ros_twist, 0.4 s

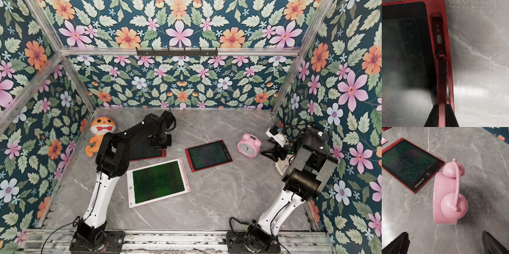R 375 -420 129, 45 62 -64, 81 -59 -1, 81. L 434 90 25, 10 2 -100, 5 -100 -1, 9. Camera -131 -67 898, 63 1 -78, 1 -100 0

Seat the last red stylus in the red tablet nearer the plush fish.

right_twist: {linear: {x: 0.000, y: 0.000, z: 0.000}, angular: {x: 0.00, y: 0.00, z: 0.00}}
right_gripper: {position: 0.081}
left_twist: {linear: {x: 0.018, y: 0.017, z: -0.006}, angular: {x: 0.00, y: -0.01, z: 0.08}}
left_gripper: {position: 0.003}
